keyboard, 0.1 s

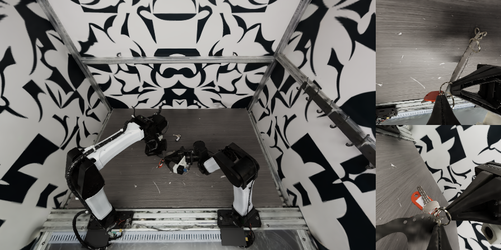R -100 681 318, -100 8 -2, -8 -88 46, 2. L -133 658 318, 20 97 -12, 98 -18 10, 2. Camera 802, 1 78 63, 100 -1 0

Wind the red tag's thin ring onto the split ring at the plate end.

R> r1 k2 x2 L> s1 i4 x2
